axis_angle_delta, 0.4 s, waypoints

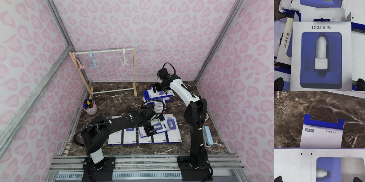R 501 -131 160, 45 8 -89, 19 -98 1, 97. L 212 -49 81, 14 -48 -87, -97 -24 -3, 98. Camera -119 65 876, 64 -1 -77, -1 -100 0

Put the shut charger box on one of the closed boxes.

right position: 0.0 0.0 -0.1; rotation: -0.35 0.94 0.00 0.1; gripper: 9.8
left position: -0.3 0.6 -3.1; rotation: 0.84 0.53 -0.02 4.7; gripper: 9.8
